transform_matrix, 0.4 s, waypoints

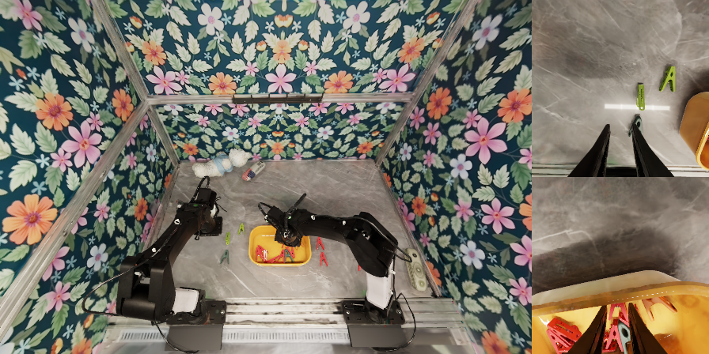R 258 -24 34, 20 0 -98, -25 -97 -5, 28. L 267 276 103, 19 0 -98, 3 -100 0, 27. Camera -109 54 904, 63 1 -77, 0 -100 -1
right matrix: 0.948 -0.245 0.201 0.258 -0.250 -0.968 0.001 -0.024 0.195 -0.051 -0.980 0.034; gripper: 0.028
left matrix: 0.981 0.032 0.193 0.267 0.032 -0.999 0.004 0.276 0.193 0.003 -0.981 0.103; gripper: 0.027

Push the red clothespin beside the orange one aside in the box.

right matrix: 0.942 -0.243 0.232 0.264 -0.259 -0.965 0.043 -0.017 0.213 -0.101 -0.972 0.049
left matrix: 0.979 0.039 0.201 0.267 0.036 -0.999 0.019 0.277 0.201 -0.011 -0.979 0.103
